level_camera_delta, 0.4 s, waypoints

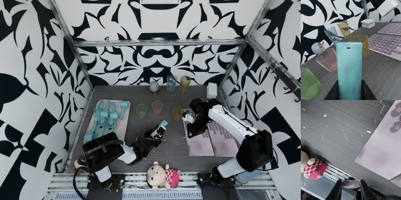R 241 748 332, -21 96 -19, 87 27 42, 27. L 59 766 385, 53 16 83, 76 34 -55, 31. Camera 887, 0 78 62, 100 0 0

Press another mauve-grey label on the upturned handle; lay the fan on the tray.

R484484506497511503493 L500502500500501501488
